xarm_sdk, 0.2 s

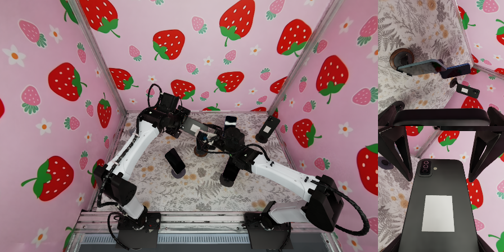R 333 5 297, 71 67 -22, 61 -41 68, 72. L 378 95 313, 54 -41 -73, 60 -42 68, 95. Camera -114 70 888, 63 0 -77, 0 -100 0
right.set_servo_cartesian([333.3, 5.0, 297.4, 108.3, -44.4, 120.4])
right.set_gripper_position(635)
left.set_servo_cartesian([377.8, 94.8, 312.7, 137.3, 1.1, 53.8])
left.set_gripper_position(841)

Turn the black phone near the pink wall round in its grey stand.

right.set_gripper_position(532)
left.set_servo_cartesian([379.8, 93.1, 308.2, 137.9, 1.0, 54.7])
left.set_gripper_position(850)
